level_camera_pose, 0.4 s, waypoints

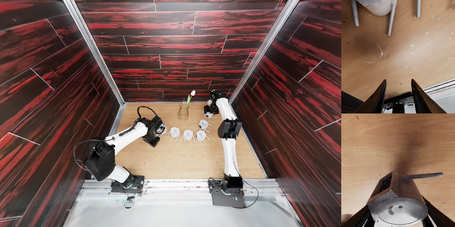R 343 727 584, 1 98 18, 100 0 -6, 72. L -132 702 293, -1 100 0, 84 1 -54, 51. Camera 795, 0 78 63, 100 1 0
R586682396501598518600500494072 L467675323499600500584501446051

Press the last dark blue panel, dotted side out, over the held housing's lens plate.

R588690390502600505600499492031 L467676323500600500584500446051
